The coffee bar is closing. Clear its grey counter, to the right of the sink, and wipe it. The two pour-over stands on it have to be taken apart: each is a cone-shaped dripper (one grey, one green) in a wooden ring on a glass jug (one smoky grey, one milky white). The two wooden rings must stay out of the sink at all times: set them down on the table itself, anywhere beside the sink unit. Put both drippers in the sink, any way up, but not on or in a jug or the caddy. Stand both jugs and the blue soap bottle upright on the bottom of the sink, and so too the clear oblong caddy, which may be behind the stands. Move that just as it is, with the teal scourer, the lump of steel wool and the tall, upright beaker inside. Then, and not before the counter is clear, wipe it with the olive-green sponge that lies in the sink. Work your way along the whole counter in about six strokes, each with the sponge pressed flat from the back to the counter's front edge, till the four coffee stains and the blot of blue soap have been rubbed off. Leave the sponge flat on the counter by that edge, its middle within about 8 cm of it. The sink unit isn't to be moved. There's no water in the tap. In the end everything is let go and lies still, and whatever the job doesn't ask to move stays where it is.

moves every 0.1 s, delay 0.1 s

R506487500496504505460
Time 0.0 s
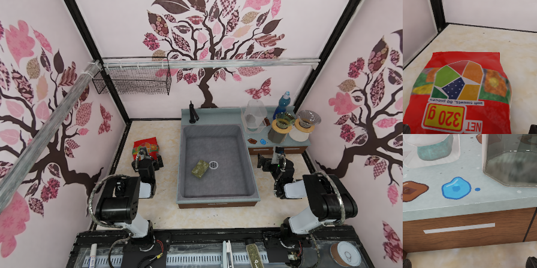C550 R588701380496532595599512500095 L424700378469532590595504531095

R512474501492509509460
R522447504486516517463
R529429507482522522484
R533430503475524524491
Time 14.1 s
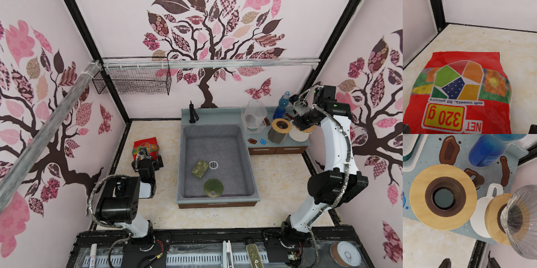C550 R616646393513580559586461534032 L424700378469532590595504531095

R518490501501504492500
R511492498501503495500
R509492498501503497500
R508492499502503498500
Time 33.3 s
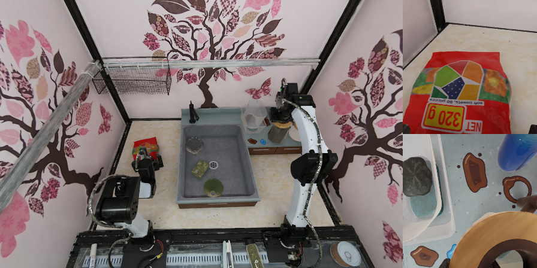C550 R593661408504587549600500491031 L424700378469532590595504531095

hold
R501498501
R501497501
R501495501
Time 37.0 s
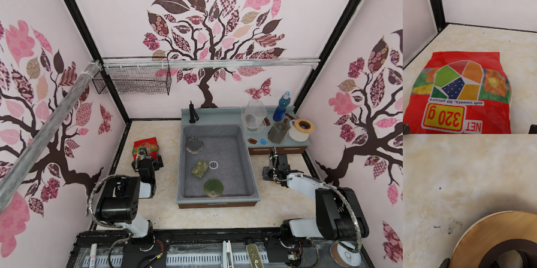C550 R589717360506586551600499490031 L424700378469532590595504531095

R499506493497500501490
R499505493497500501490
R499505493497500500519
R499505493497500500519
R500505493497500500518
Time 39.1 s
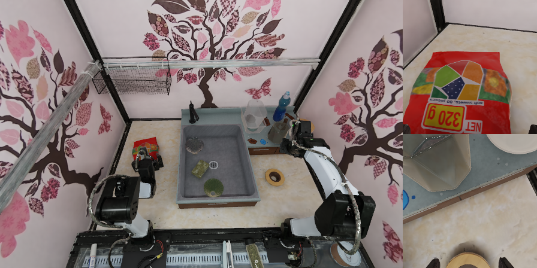C550 R608674378520583551593501463049 L424700378469532590595504531095

R541455561503516496500
R541458561504518496500
R536465550504517496500
R531471537503515497500
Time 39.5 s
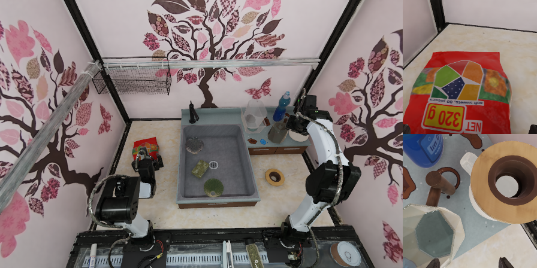C550 R619662402529581551587501450049 L424700378469532590595504531095

R522481515501511497500
R515487502500507497500
R510493494500505498500
R509492496501504498500
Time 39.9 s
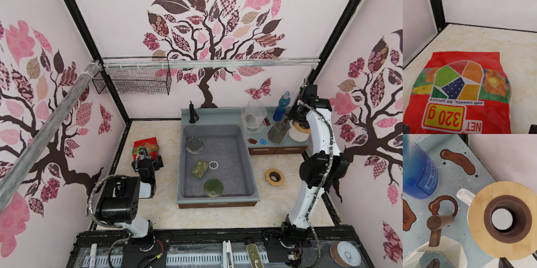C550 R622660406532582548583500444049 L424700378469532590595504531095

R509490499503503497500
R509489500503503497500
R508489501503502497500
R506489502504501498500
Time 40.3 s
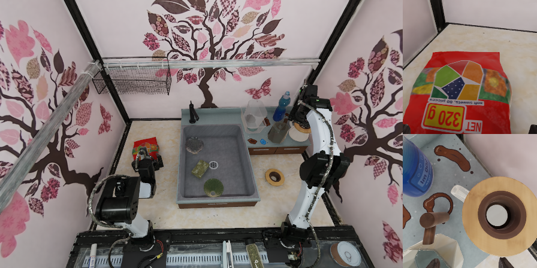C550 R623659405534581547582499443049 L424700378469532590595504531095

R503492502503501499500
R501496502
R500496502
R499496502
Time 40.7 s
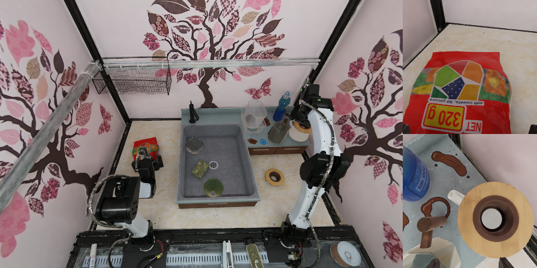C550 R624658405535581547581499442049 L424700378469532590595504531095

R499496502
R499497501
R499497501
R499498500
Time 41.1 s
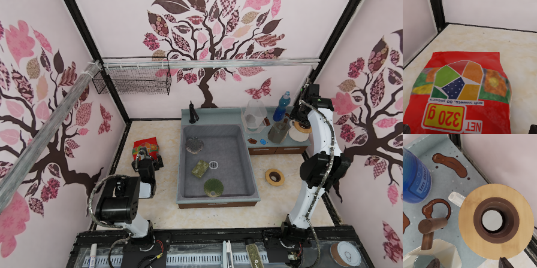C550 R624658406535580548581499442049 L424700378469532590595504531095

R499498499
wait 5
R504509505
R507519510
R512531517
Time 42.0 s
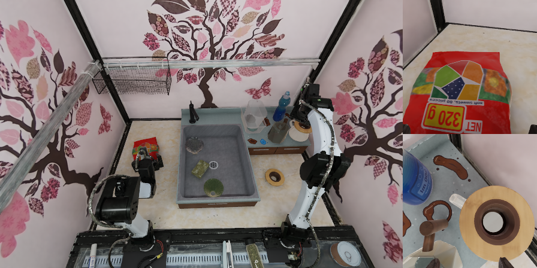C550 R625658407536579550581500442049 L424700378469532590595504531095

R515541521
R514540523
R512542524497497500500
R508544521496497501500
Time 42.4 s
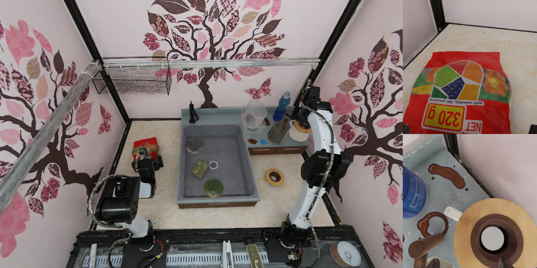C550 R630663411537577551580501440049 L424700378469532590595504531095

R506543518495497501500
R504535513495497501500
R502529509495497501500
R501526506495498501500
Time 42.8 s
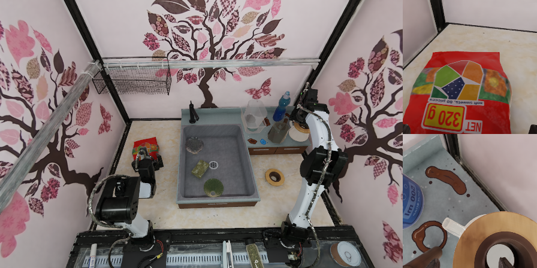C550 R631668415537577551581501441049 L424700378469532590595504531095

R500524505496498501500
R500524504495498501500
R500524504495498502500
R500523503495498502500
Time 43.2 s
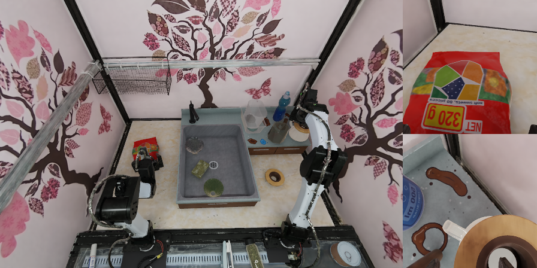C550 R631669416537578551581501441049 L424700378469532590595504531095

R500517501496499501500
R499508500
hold
R499498500
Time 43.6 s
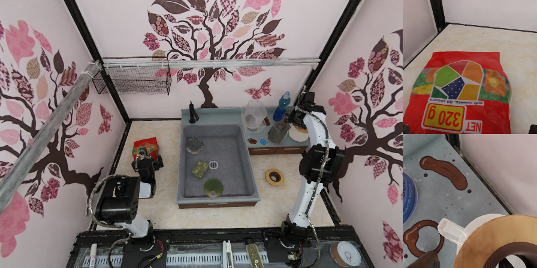C550 R631674416535580549581499442049 L424700378469532590595504531095

R499498500
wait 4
R501498499
hold
hold
R500498500500500500460
R500498500500500500460
R500499499500500500466
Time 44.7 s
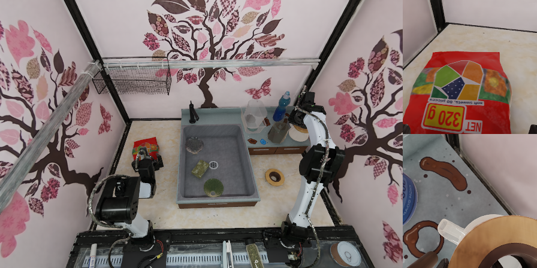C550 R632674416536580549581499442035 L424700378469532590595504531095

R499500499500500501466
R499501499500500501466
R499491499
R499480499
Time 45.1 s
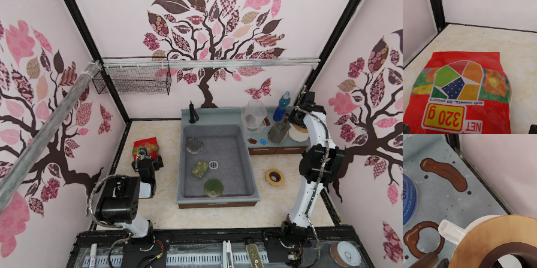C550 R632674416536580549581499442034 L424700378469532590595504531095

R499471499
R499468500
R499481498
R499495496497500501490
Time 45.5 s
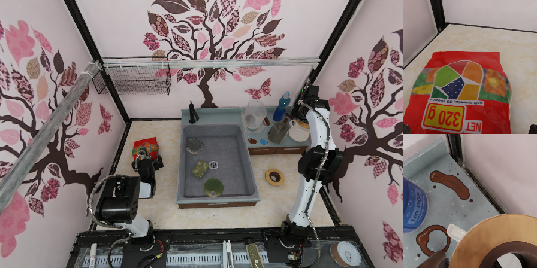C550 R632662417536577552582501442033 L424700378469532590595504531095

R499506495495500501490
R499507498496500501490
R500503500
hold
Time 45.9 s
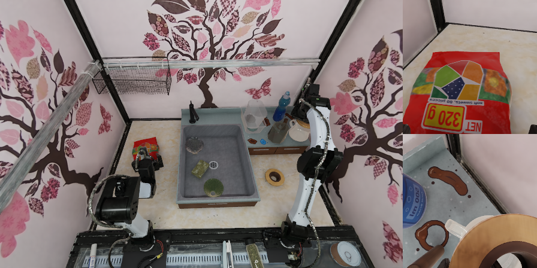C550 R631665416535581548582499442033 L424700378469532590595504531095

R500497501
R500497502
R500498502
hold
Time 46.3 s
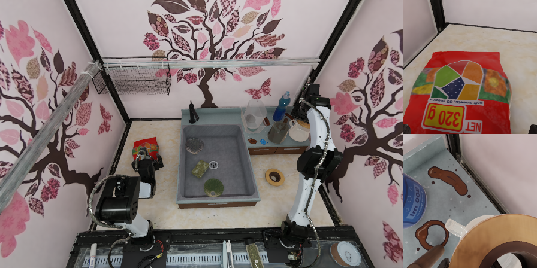C550 R631663416535580549582499442033 L424700378469532590595504531095

R500502501
R500502501
hold
hold
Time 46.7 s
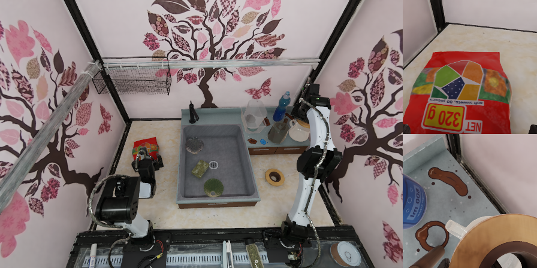C550 R631664416535580548582499442033 L424700378469532590595504531095

hold
hold
R496499487501498500490
R492500475501497500490
R485499455501496500490
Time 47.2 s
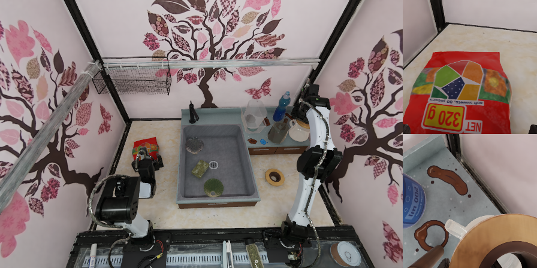C550 R630670412533583544582497443033 L424700378469532590595504531095

R483482448507495498490
R484491442508495498490
R488501443509496498490
R494519450509496498490
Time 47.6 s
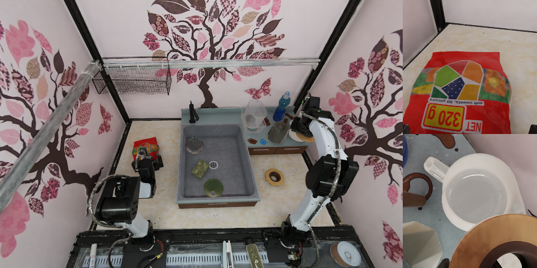C550 R625671392531584545584498446033 L424700378469532590595504531095

R500533456508497498490
R503543463508497497490
R504546467508496497490
R504548474509495497490
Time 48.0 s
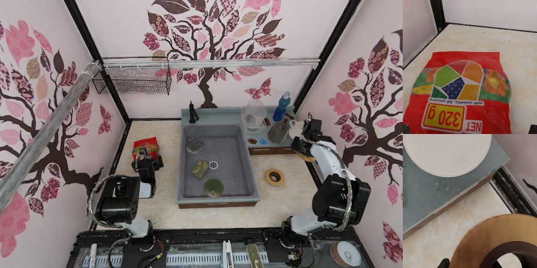C550 R624688373530585544584498446033 L424700378469532590595504531095

R504548479510495497490
R503549490510494497490
R502549497510492497490
R503536507510493496490
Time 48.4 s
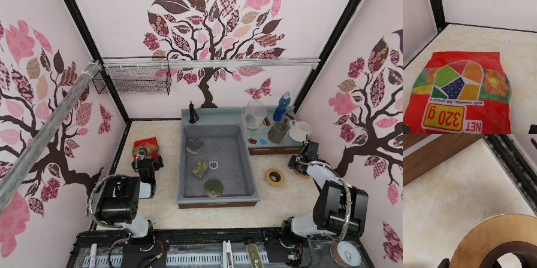C550 R625708364528585545586499449033 L424700378469532590595504531095

R503528511509495496490
R502519512508496497490
R501515509507497497490
R500510506506498498490
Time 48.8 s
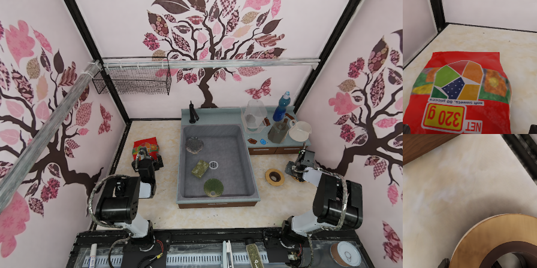C550 R625717366528582550587500451033 L424700378469532590595504531095

R500506502504498498490
R499505499
R498505496
R498506496
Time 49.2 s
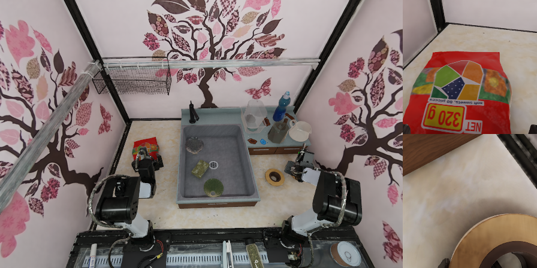C550 R626717368529580553588500452033 L424700378469532590595504531095

R497506495
R498506495
R497506494
R497506494
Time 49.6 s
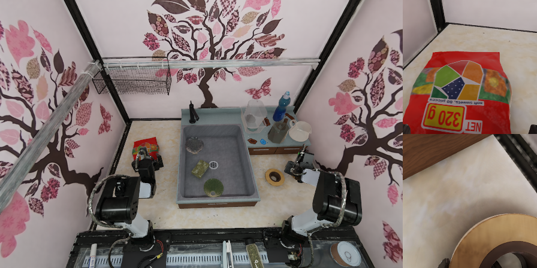C550 R626717368530578555588499453033 L424700378469532590595504531095

R497506493497500502490
R497506493497501502490
R497506493497501502490
R497506493497501502490
R498506493497501502517
R498506494497501502517
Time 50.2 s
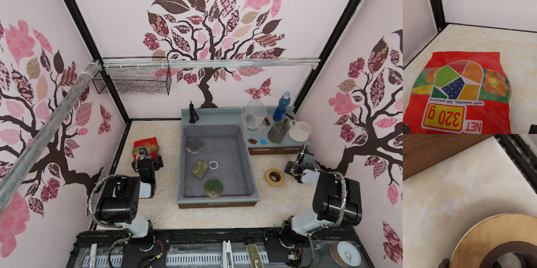C550 R626717368530578556588499453033 L424700378469532590595504531095

R497506494497501502516
R500502498
R501498501
R503494506
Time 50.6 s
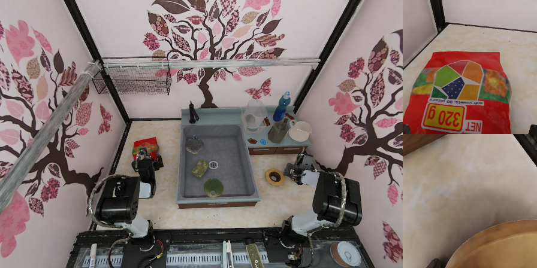C550 R625720365528581551588500453049 L424700378469532590595504531095

R499484500
R495473493503500498500
R490457489502501499500
R488446489501502498500
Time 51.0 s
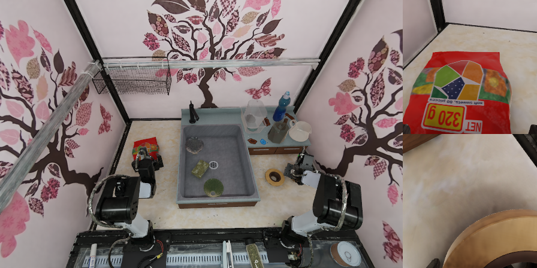C550 R624715362528581552588500452049 L424700378469532590595504531095

R482433495498504499500
R480420502496505499500
R480411511497506499500
R481413512496507499500
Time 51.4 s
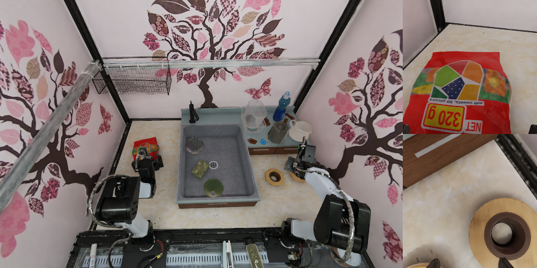C550 R617692364528581551587501451049 L424700378469532590595504531095

R482420514495507499500
R483427518493506499500
R484435527492506499500
R486437534493507498500
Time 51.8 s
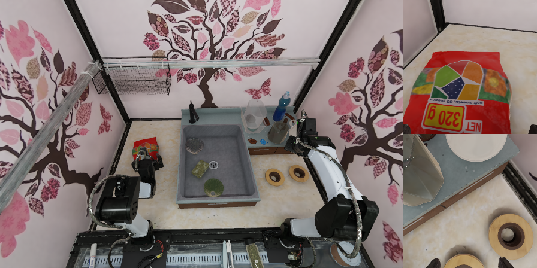C550 R610666374529583548585500448049 L424700378469532590595504531095

R490455541492508498500
R495472544491509498500
R503498534490509499500
R508514525490509498500
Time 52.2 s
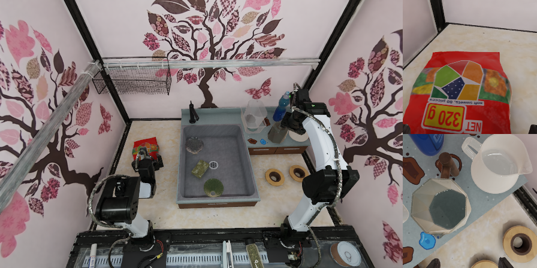C550 R607655393531585542582498442049 L424700378469532590595504531095

R512524512493506498500
R515523510498504497500
R512511507501502497500
R510500508504502497500
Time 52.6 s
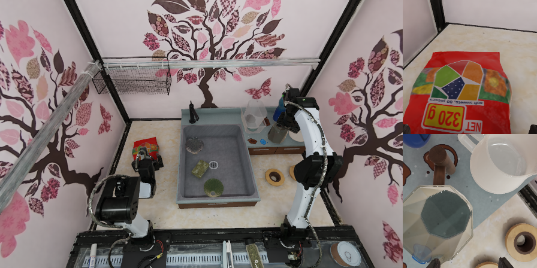C550 R609667395532590529579491439049 L424700378469532590595504531095

R506487510507500497500
R504487510507500497500
R503488509507500497500
R503488509506500497500
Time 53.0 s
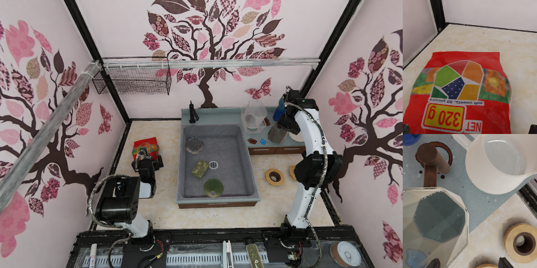C550 R609667395533590530579492439049 L424700378469532590595504531095

R503489507505500497500
R503490504504500498500
R502491503503500498500
R501493502
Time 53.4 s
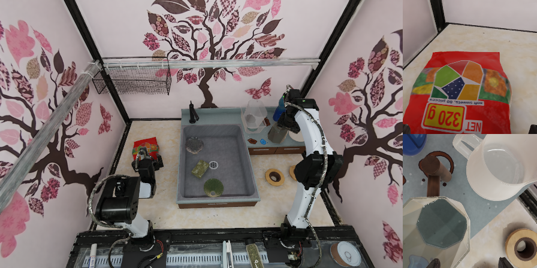C550 R610665397534588533578493438049 L424700378469532590595504531095

R500494501
R500497499
hold
hold
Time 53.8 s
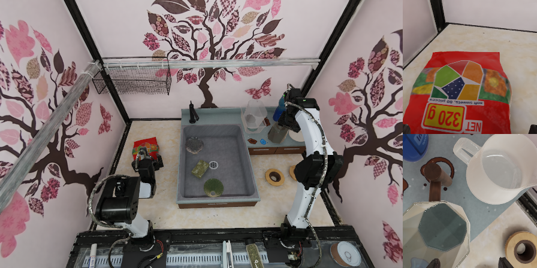C550 R611664398535587534578493438049 L424700378469532590595504531095

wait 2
R503513504500500501489
R507526508500500501489
R510536512500500501493
R512539515
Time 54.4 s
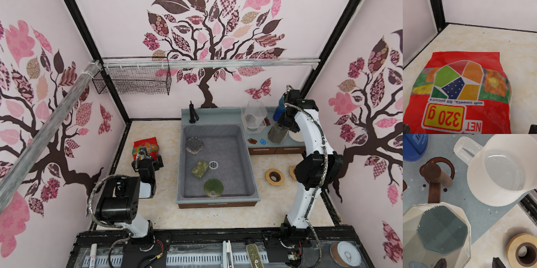C550 R612670398536587533578492438039 L424700378469532590595504531095

R510531516
R507528516
R503523512
R500520508
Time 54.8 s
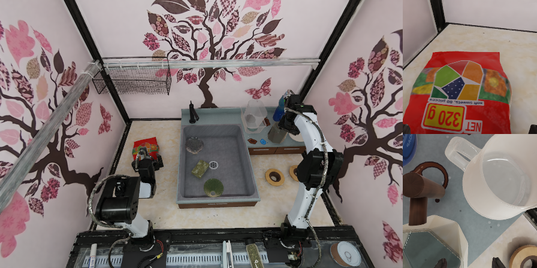C550 R616674402537586536577493437038 L424700378469532590595504531095

R498517505498499502500
R497518503497499502500
R497519502496499502500
R497518501496499502500
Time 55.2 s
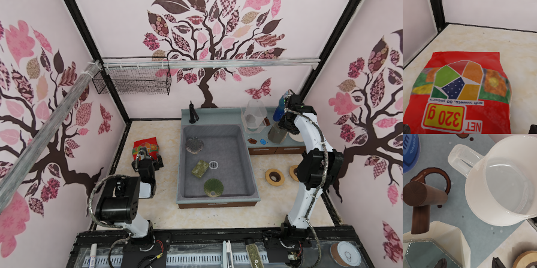C550 R616675403537585537578494437038 L424700378469532590595504531095

R498515501497499502500
R498510500
R499503500
hold
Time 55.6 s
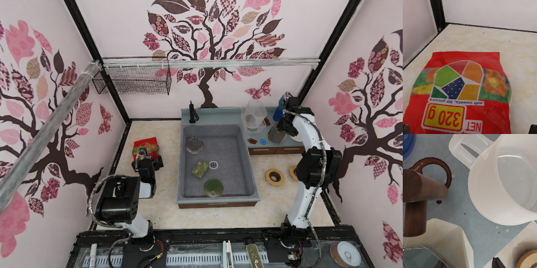C550 R615679403535587535578493438038 L424700378469532590595504531095

hold
hold
R501499500500500500462
R501499500500500500462
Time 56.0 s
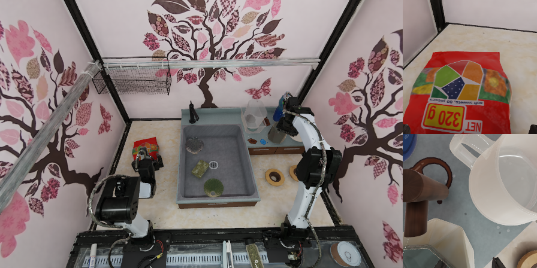C550 R615679403534587535578494438017 L424700378469532590595504531095

R501499500500500500483
R499498499500500500490
R499498499500500500489
R499498499500501500489
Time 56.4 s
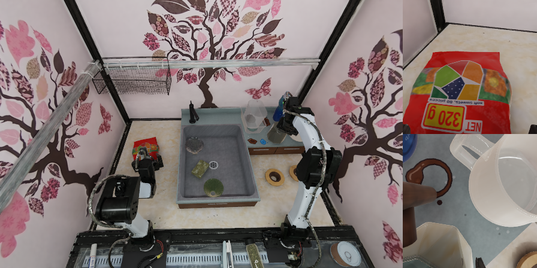C550 R615679403535587535579493439011 L424700378469532590595504531095

R500487499
R500476499
R500465499
R500455499
R499462497
